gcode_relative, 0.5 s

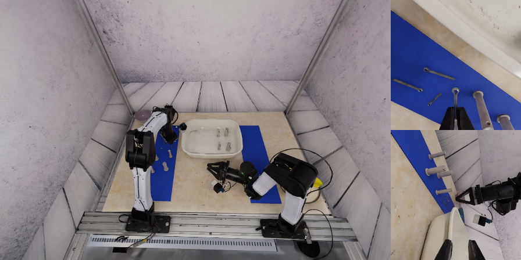R 238 22 122, 35 93 -6, 23 -2 97, 15. L 420 251 80, 5 0 -100, -79 -61 -4, 2. Camera -157 50 862, 65 6 -76, 4 -100 -4

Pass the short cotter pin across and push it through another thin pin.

T2 G91 G1 X-43.2 Y-17.7 Z12.3 A-0.4 B-0.1 C-13.1 S0.0
